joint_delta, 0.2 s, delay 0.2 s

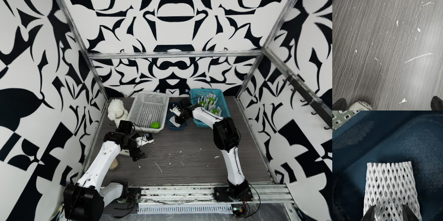R joints 28 131 107 -40 -10 -20, 473 -27 51, 30 35 -89, 76 -65 0, 34. L joints -9 66 53 -60 25 57, 209 194 144, 17 -47 -87, -94 -33 0, 91. Camera -127 63 907, 63 0 -78, -1 -100 0

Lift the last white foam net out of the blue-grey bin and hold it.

R499524505499499500501 L500500500500500500501
